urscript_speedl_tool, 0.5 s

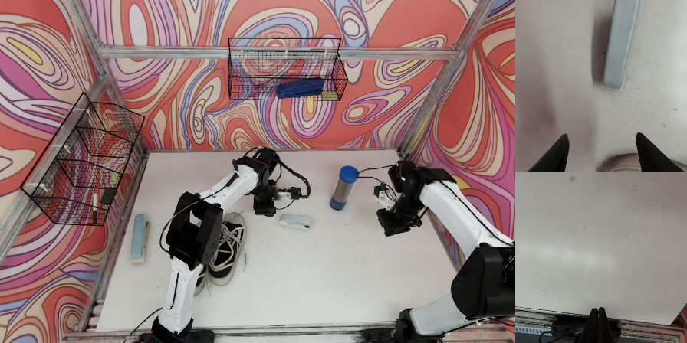R 389 737 399, 0 100 -1, 98 1 18, 0. L 47 791 528, 28 95 13, -4 15 -99, 62. Camera 884, 0 76 65, 100 0 0

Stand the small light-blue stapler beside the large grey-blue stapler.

speedl(in_tool([0.000, 0.000, 0.000, 0.00, 0.00, 0.00]), a=5) # right
rq_move(255) # right
speedl(in_tool([0.046, 0.007, 0.020, -0.04, -0.07, 0.13]), a=5) # left
rq_move(87) # left
